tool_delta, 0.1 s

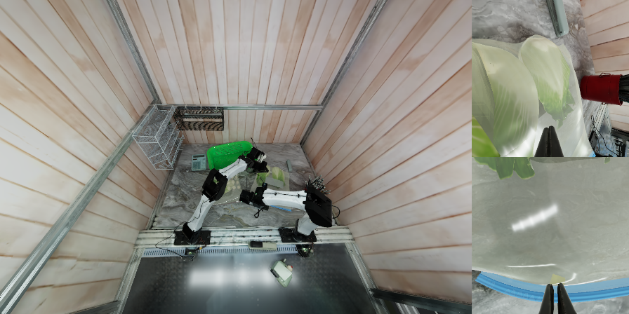R 170 833 312, 28 89 36, 92 -14 -38, 6. L 223 779 514, 78 62 3, 59 -73 -34, 0. Camera 886, 0 77 63, 100 0 0

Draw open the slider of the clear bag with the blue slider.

R500504496500506498514 L500510487503496498500
